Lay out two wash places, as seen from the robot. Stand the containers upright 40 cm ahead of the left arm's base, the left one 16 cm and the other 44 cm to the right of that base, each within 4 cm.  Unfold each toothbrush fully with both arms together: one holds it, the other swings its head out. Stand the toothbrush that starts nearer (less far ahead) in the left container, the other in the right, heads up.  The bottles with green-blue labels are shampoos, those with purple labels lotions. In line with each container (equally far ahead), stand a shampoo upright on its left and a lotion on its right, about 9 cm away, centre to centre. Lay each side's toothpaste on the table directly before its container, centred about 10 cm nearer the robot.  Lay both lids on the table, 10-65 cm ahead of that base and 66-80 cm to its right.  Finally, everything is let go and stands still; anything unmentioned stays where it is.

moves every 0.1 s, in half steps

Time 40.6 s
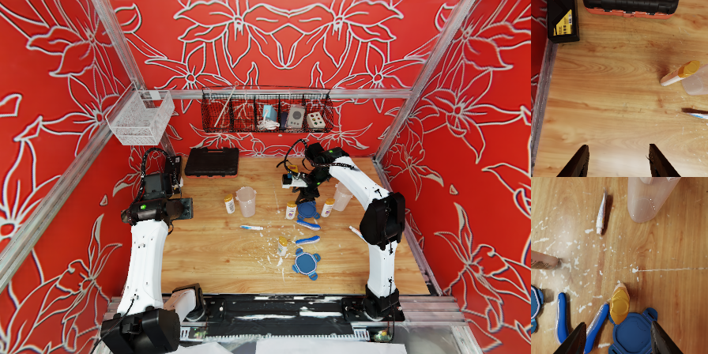C549 R529680378453588494489501599056 L425665354493583556599501511051

hold
hold
R491508509506512503500
R482516518512524505500
R479554514508526505500
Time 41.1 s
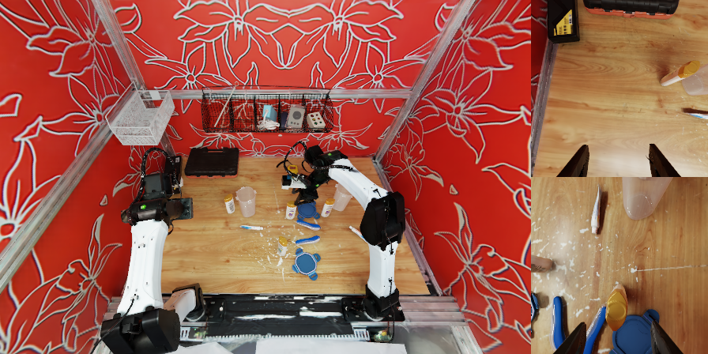C549 R529685379452588495495502600056 L425665354493583556599501511051

R479572512506524503500
R477564508508516501500
R480554504508508499500
R485532505508504499500
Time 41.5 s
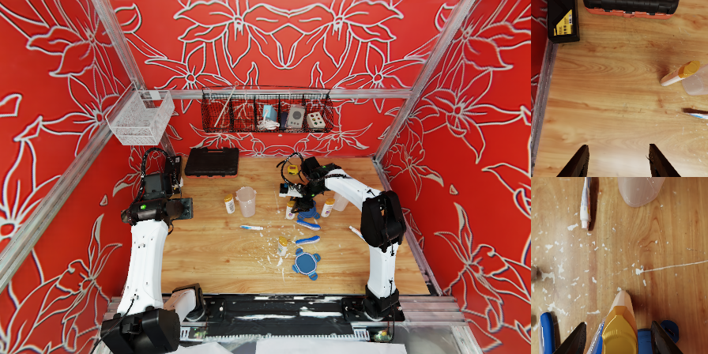C549 R527697378452588497501505600056 L425665354493583556599501511051

R489520505508502499500
R494512503506502499500
R496510500
R496508496502502496493
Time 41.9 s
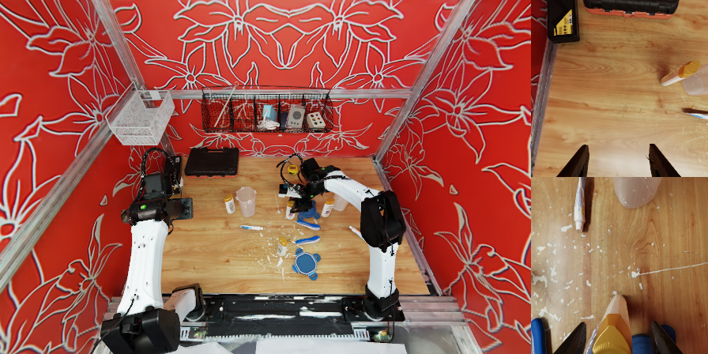C549 R527698379451587499502502600054 L425665354493583556599501511051

R498506496500502496493
R499508494500502496487
R499504494500500496487
R500502496500500496487
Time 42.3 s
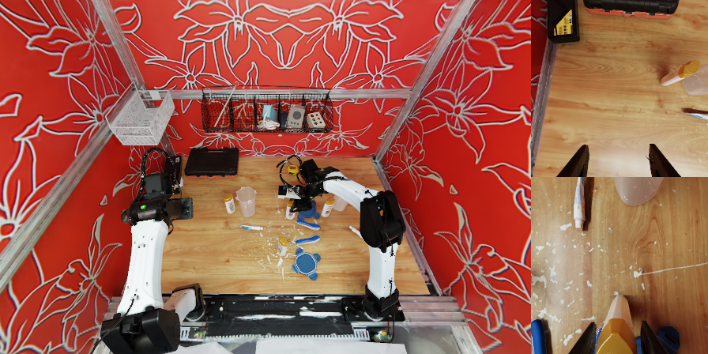C549 R526699378452588499502502600037 L425665354493583556599501511051

R500496500502500498487
R502496500502500500487
R500496500500500500487
R500496500500500500487
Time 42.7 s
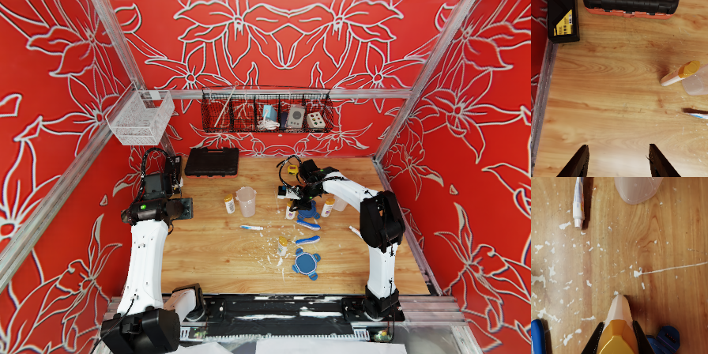C549 R527699378453588499502502600025 L425665354493583556599501511051

R500494500500500500493
R500496500502500500493
R500496500502500500493
R500496500
R500496500
R500496500
R500496500
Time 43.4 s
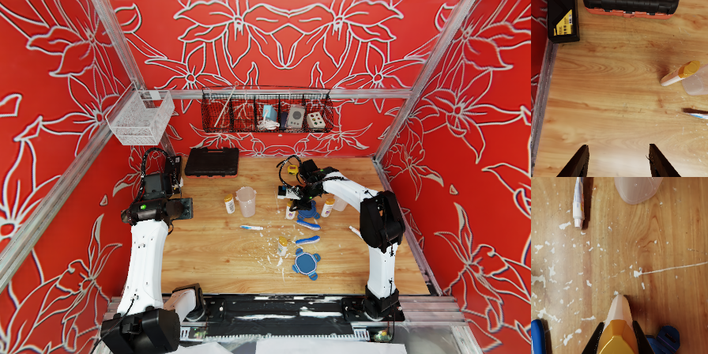C549 R527699378453588499502502600024 L425665354493583556599501511051

R500496500
R500496500
R498496500
R498496500
R498496500
hold
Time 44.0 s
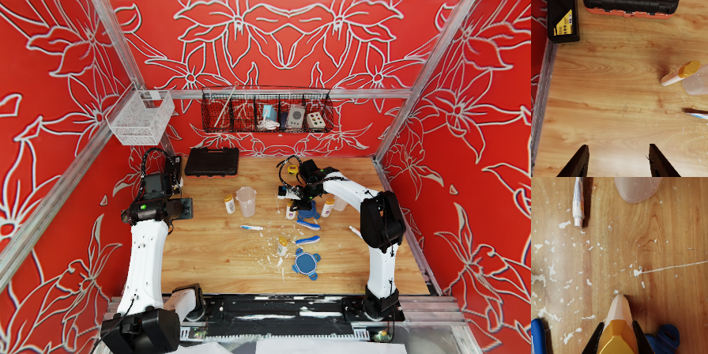C549 R527699378453588499502502600024 L425665354493583556599501511051

hold
hold
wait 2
R493482505498504500490
R491466509498510500490
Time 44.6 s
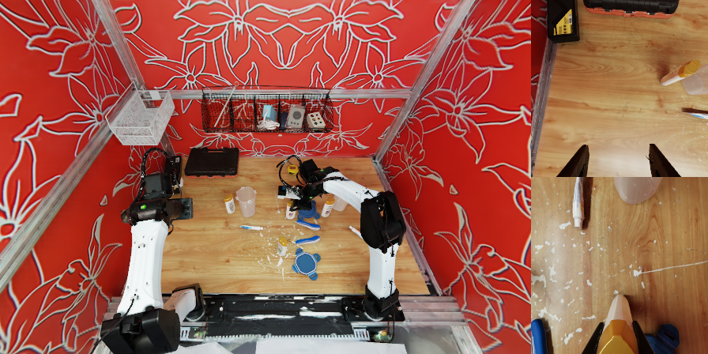C549 R526698378453588500503502600024 L425665354493583556599501511051

R465452527498534496490
R444448543497554494490
R408456557496572496490
R385474567496582502490
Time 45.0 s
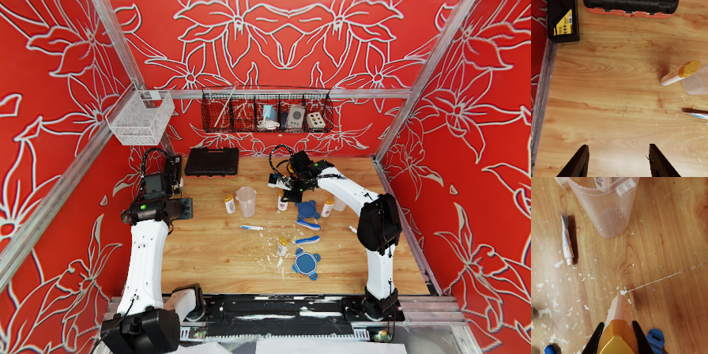C549 R515686383453587513524499597024 L425665354493583556599501511051

R398518554492562499490
R422550541492540497490
R461570530494522495490
R483572527500510496490
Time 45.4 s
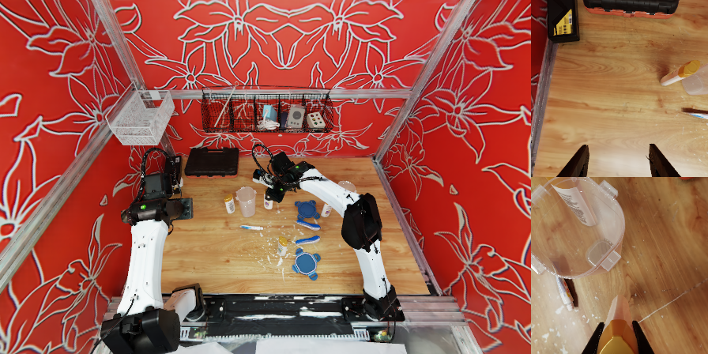C549 R502689386455588517540503591024 L425665354493583556599501511051

R496566526502506498490
R498570520
R498560518
R498552520
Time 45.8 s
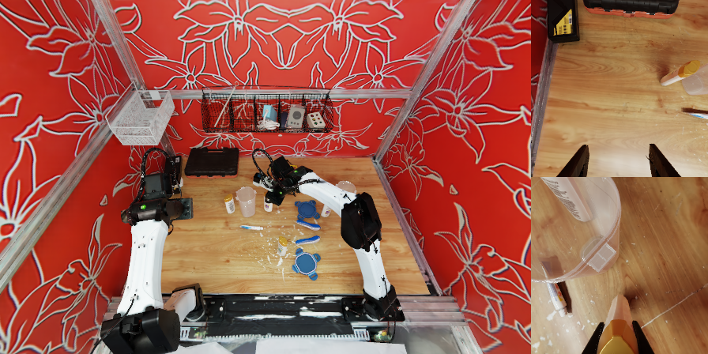C549 R502694386455588518541503591024 L425665354493583556599501511051

R498540520
R498536518500500496490
R500534516
R500534516
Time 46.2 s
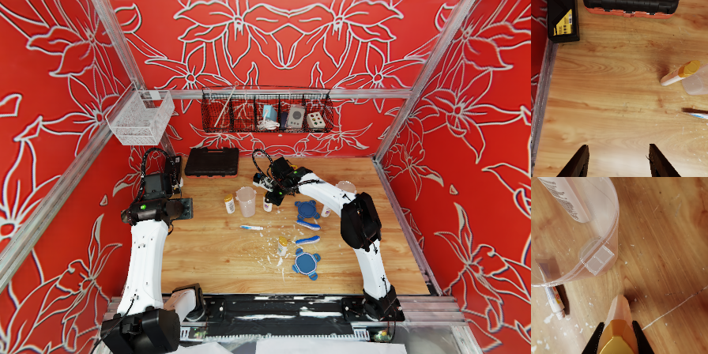C549 R502695386455587518541502591024 L425665354493583556599501511051

R500534516
R500530516
R503524514500502496527
R503512512502502498527
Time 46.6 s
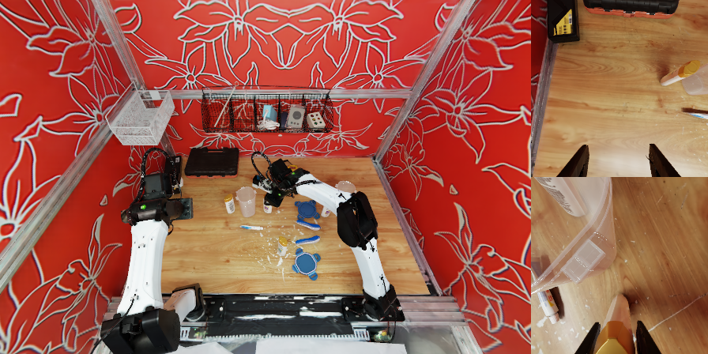C549 R502699387457589517542503591041 L425665354493583556599501511051

R501500510504500500519
R499498506
hold
hold
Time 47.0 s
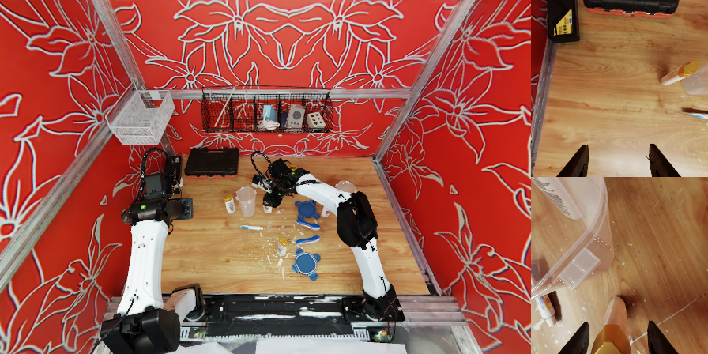C549 R501699388456588518541501591050 L425665354493583556599501511051

hold
hold
R502504498
hold
R502502498
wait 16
R511448491
R522394484
R530378483494506497500
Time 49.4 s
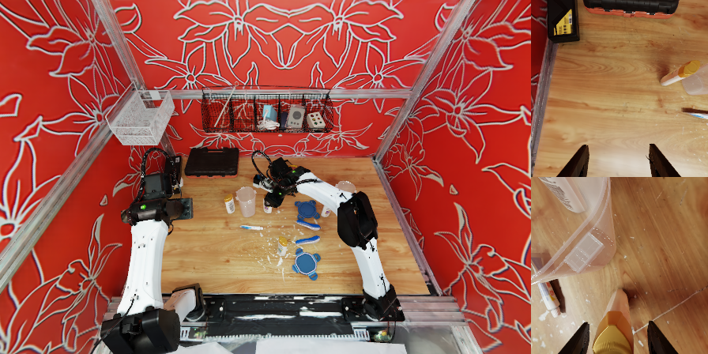C549 R503696387459590516542503591050 L425665354493583556599501511051

R534374483492510495500
R554410485481530490500
R572450485471550485500
R595488489462578478493
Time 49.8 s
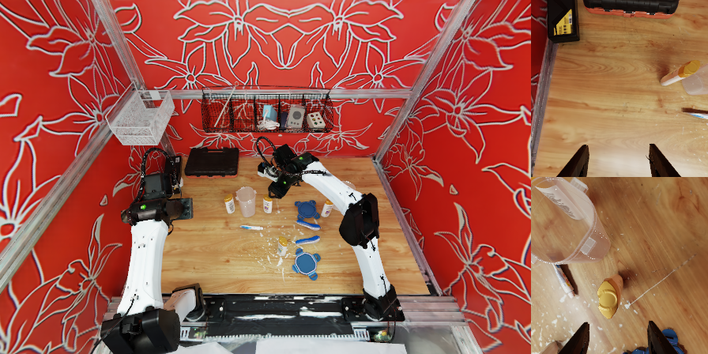C549 R510683387464592515554508584049 L425665354493583556599501511051

R611514493455596471493
R611526499459604472490
R608534500464606472494
R603568490467598469494
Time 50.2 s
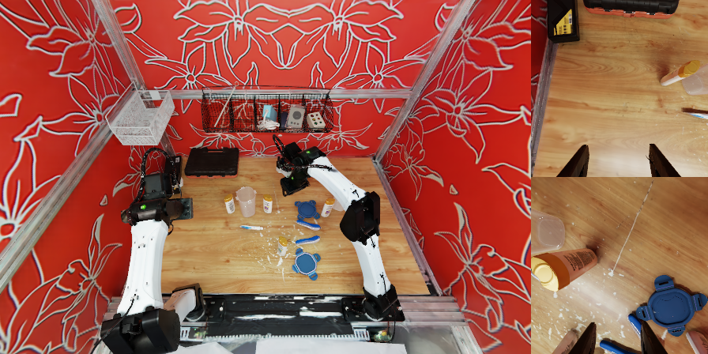C549 R524686387479597510584513553039 L425665354493583556599501511051

R598594485469590467500
R582616482471574469500
R568618486477560472500
R536586499490536483500
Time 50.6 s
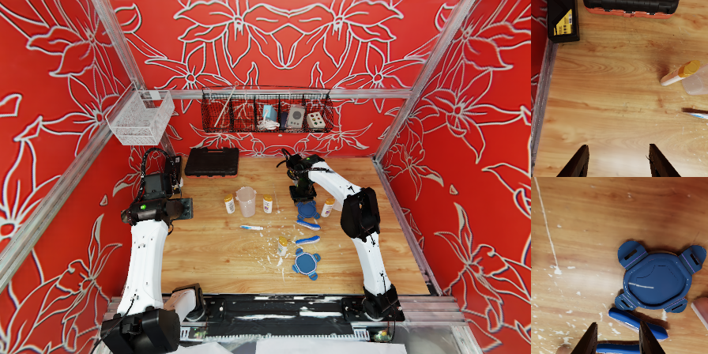C549 R539704383498600496599503514036 L425665354493583556599501511051

R511554511501514494500
R497520514506504499500
R495506514506502501500
R497502510
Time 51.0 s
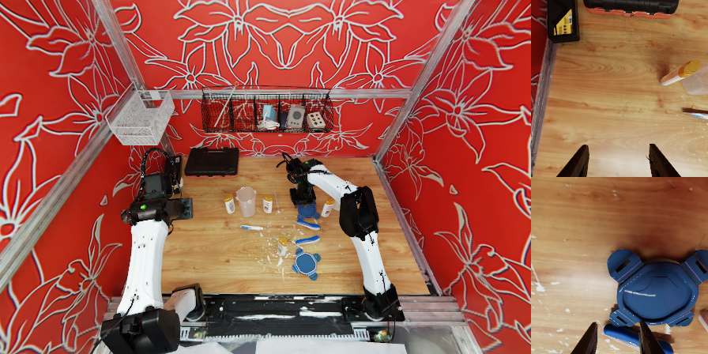C549 R540708384498600496599502510036 L425665354493583556599501511051

R499502506
hold
hold
R503520506
R505538509502502496500
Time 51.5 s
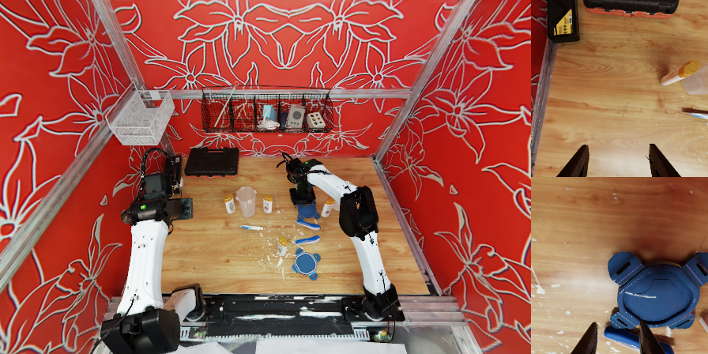C549 R540709385498600497599502510036 L425665354493583556599501511051

R505548507
R508554505
R506540505
R503528506
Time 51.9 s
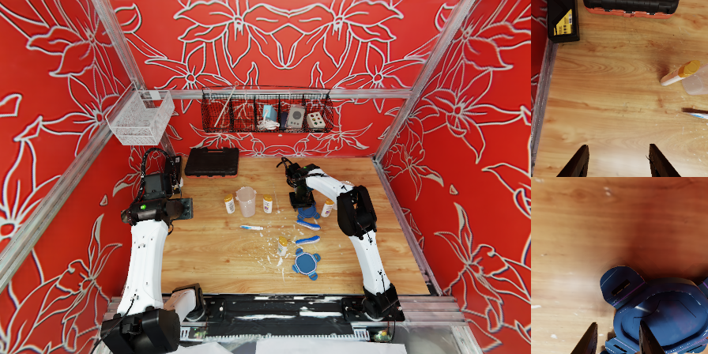C549 R540716385499600496600501510036 L425665354493583556599501511051

R503514506
R504508504
R504506500500502498494
R506506497500502498494
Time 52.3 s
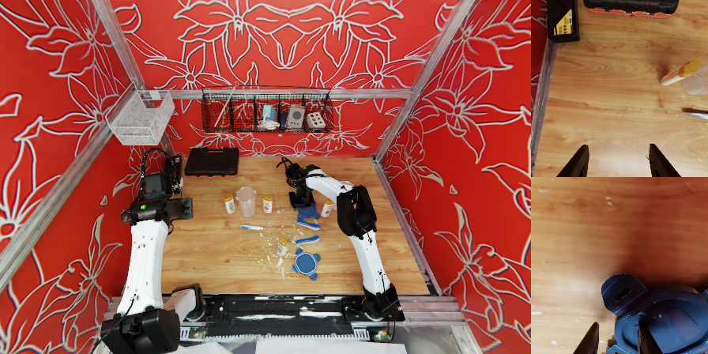C549 R540717386499600498600502509033 L425665354493583556599501511051

R506506497498502498489
R504506496498502498489
R502504496498500500489
R498504496498500502489
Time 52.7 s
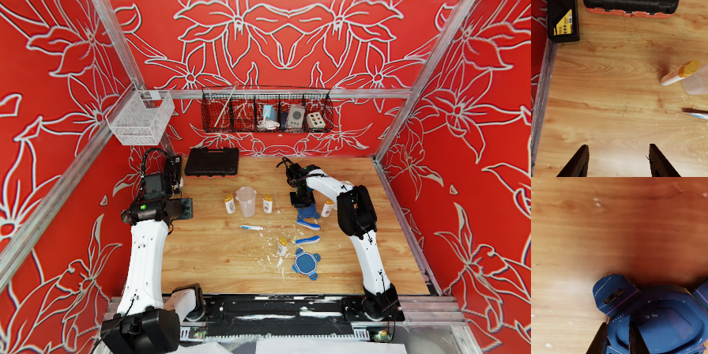C549 R541717386500600498600500509018 L425665354493583556599501511051

R496504496498500502489
R499506494498500500491
R501506494498500498494
R503504494498500498495
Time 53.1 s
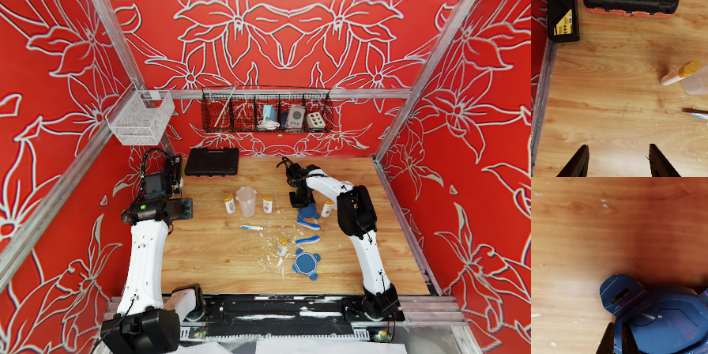C549 R540717386498600498600502508008 L425665354493583556599501511051

R505504494498498498495
R505504494498498498495
R505504494498498498504
R503504494
R503504494
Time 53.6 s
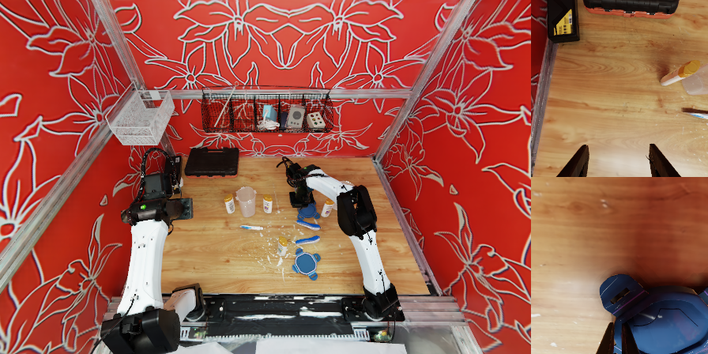C549 R540717386498600498600502508008 L425665354493583556599501511051

R503504494
R505504494
R505504494
R505504494
R503504494
R493470505504498500500
R483436514510500503500
R475382528519500508500
R470336537531500515500
R479302530536502518500
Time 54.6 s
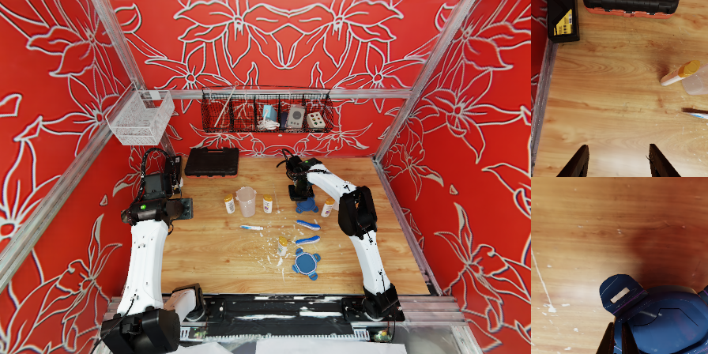C549 R538706391495600505600505507008 L425665354493583556599501511051

R490280517540504520500
R515266510542516522500
R538270504542526524500
R580300502534548525500
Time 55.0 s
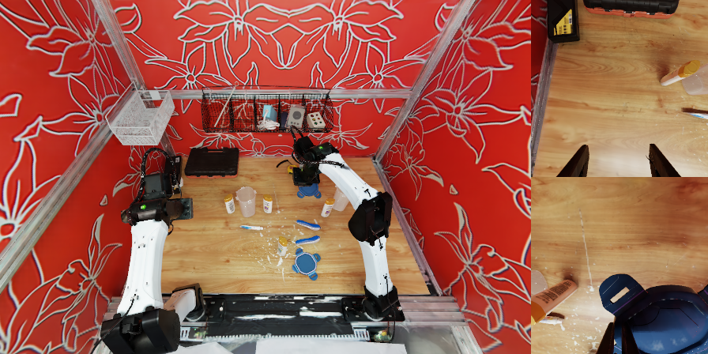C549 R539677393486596524599514502008 L425665354493583556599501511051

R616328505528566527500
R650370510518584526500
R668400510511594527500
R674428505508594525500
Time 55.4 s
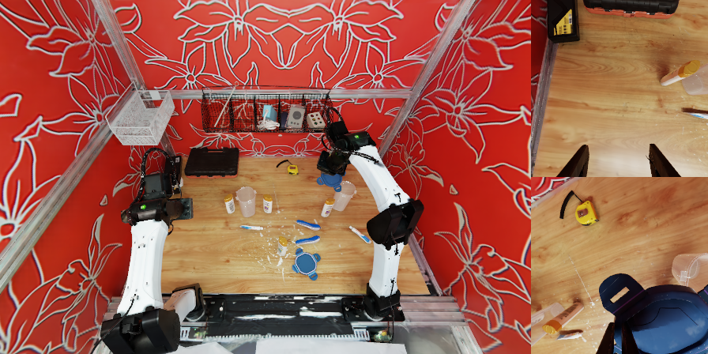C549 R563662396488593535589526462008 L425665354493583556599501511051

R675446499506590521500
R670476490498580516500
R666496490495574512500
R661512479489564507500
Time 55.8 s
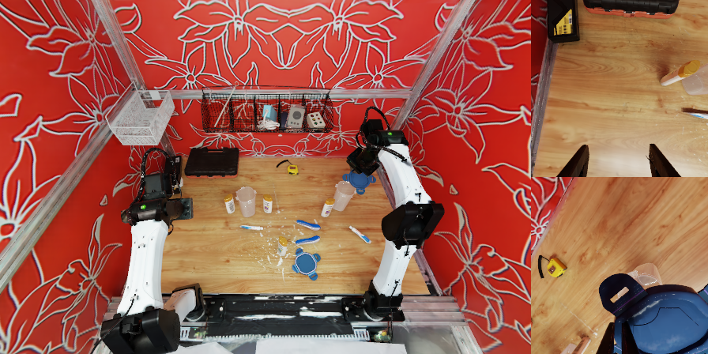C549 R593662395497594534561529426008 L425665354493583556599501511051

R656522471487558505500
R631560471480544504500
R609594474471536505500
R572630485469522507500
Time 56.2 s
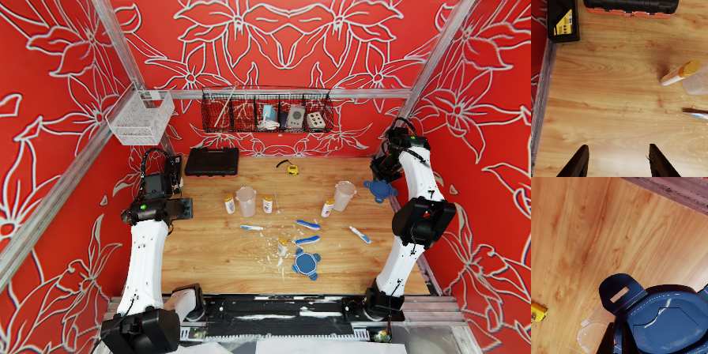C549 R615674390502598521538519410008 L425665354493583556599501511051

R545648496471514505500
R520650500475504506500
R510644505482502504500
R507622507488500501500
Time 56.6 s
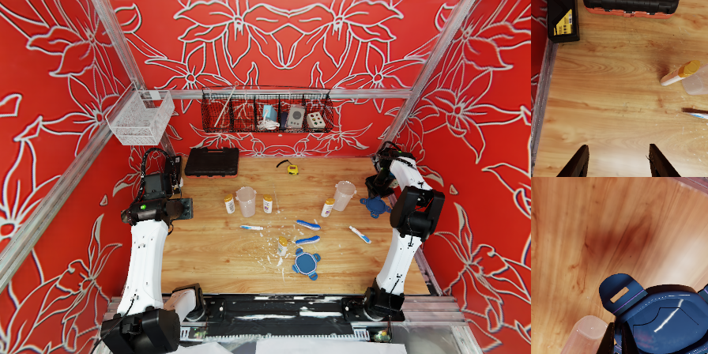C549 R618701387498600502534502406008 L425665354493583556599501511051

R504604504494500501500
R505572511
R507550515506500497500
R508526519508500497500
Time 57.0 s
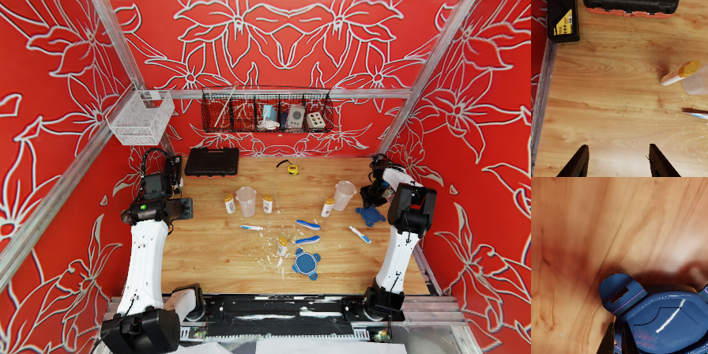C549 R618715386497600497534499406008 L425665354493583556599501511051

R508514519508500497500
R507504515
R505498509
R503498506
R503498506
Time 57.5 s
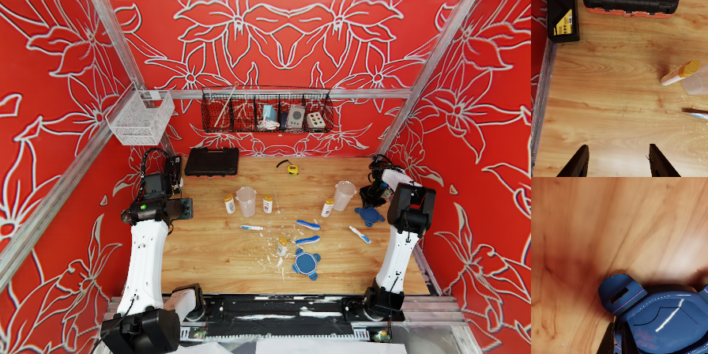C549 R618717387497600499534500406008 L425665354493583556599501511051

R503496506502500498517
R504496504502500498517
R504498504500500498512
R502498498
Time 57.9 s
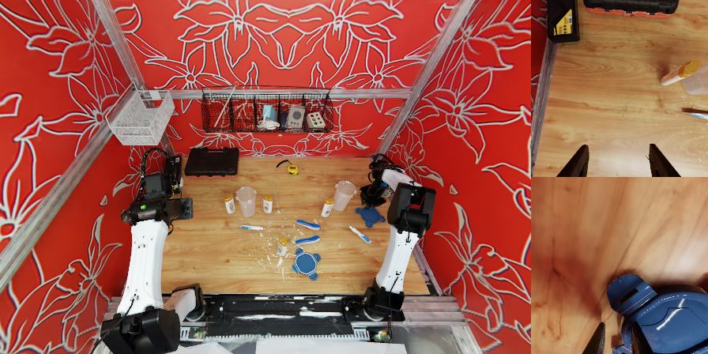C549 R618717388497600501534502406024 L425665354493583556599501511051

R502498498
R502498498
R502498498
hold
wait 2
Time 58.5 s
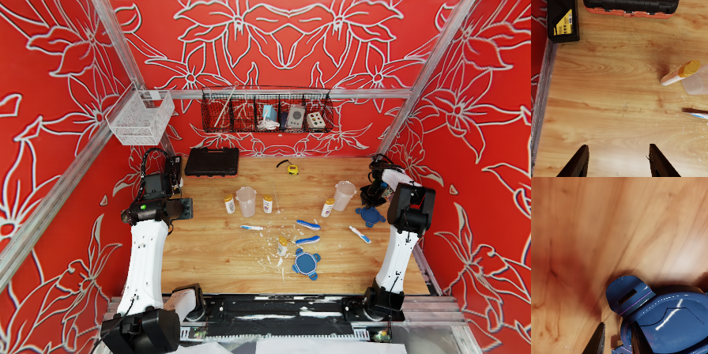C549 R618717388498600500534500406024 L425665354493583556599501511051

hold
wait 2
R500496502
R500498504
R500498504
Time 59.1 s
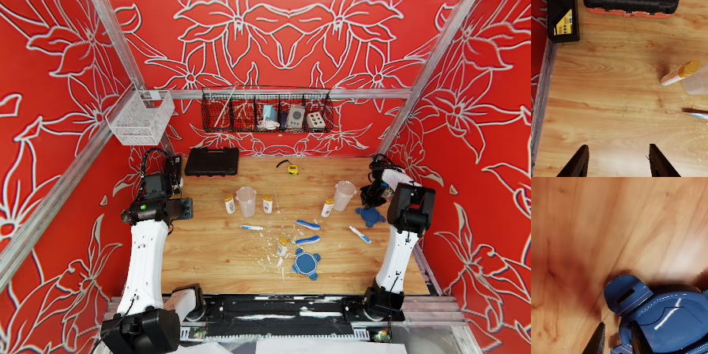C549 R618717388498600499534500406024 L425665354493583556599501511051

hold
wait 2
R497448506506494501500
R495398508512488499500
R489352515518470498506
